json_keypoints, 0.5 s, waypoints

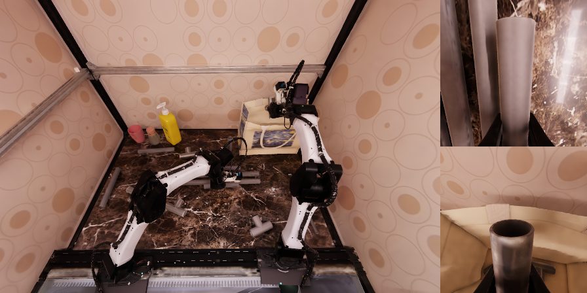R 576 -345 309, 83 14 -54, 17 -99 0, 32. L 315 -79 46, 4 -20 -98, -100 2 -4, 26. Camera -55 -51 795, 64 -4 -77, -6 -100 1
{"right": {"points": [476.7, -362.2, 374.2, 571.9, -319.8, 309.3, 580.6, -370.8, 309.4]}, "left": {"points": [310.7, -55.6, 163.6, 292.3, -78.9, 45.1, 338.3, -79.9, 47.1]}}

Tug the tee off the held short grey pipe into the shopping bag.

{"right": {"points": [475.7, -362.2, 374.5, 567.9, -303.0, 309.5, 582.3, -387.5, 309.5]}, "left": {"points": [306.1, -59.5, 156.0, 296.9, -82.7, 38.2, 316.9, -83.3, 38.4]}}
